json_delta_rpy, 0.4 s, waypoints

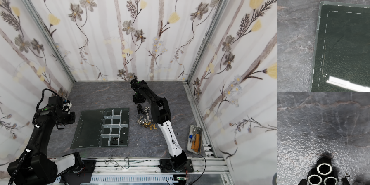R 454 -79 45, 10 1 -99, 16 -99 1, 36. L 238 365 162, 32 5 -95, 16 -99 0, 20. Camera -130 -74 887, 64 0 -77, -1 -100 0

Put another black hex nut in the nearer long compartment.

{"right": {"position": {"x": 2.8, "y": -0.1, "z": -16.0}, "rotation": {"roll": -0.1, "pitch": 0.3, "yaw": 0.0}, "grip": 0.40}, "left": {"position": {"x": 0.1, "y": 0.0, "z": -0.2}, "grip": 0.21}}
